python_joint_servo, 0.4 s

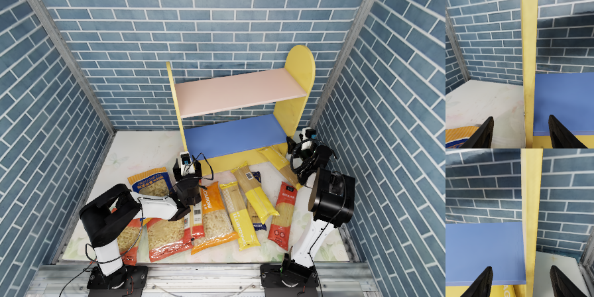R joints -21 111 55 55 -36 0, 512 -399 195, 97 25 -2, 25 -97 -1, 60. L joints -50 107 48 57 -65 0, 389 83 196, 97 26 -1, 26 -97 -2, 61. Camera -123 -65 881, 64 -1 -77, -1 -100 0
right.servo_j([-0.372, 1.946, 0.961, 0.962, -0.629, -0.007])
right.gripper.move(0.060)
left.servo_j([-0.865, 1.866, 0.840, 0.995, -1.130, -0.009])
left.gripper.move(0.061)

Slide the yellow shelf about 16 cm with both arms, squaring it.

right.servo_j([-0.335, 2.067, 1.126, 0.917, -0.588, -0.007])
left.servo_j([-0.781, 1.958, 0.946, 0.981, -1.045, -0.007])
left.gripper.move(0.060)
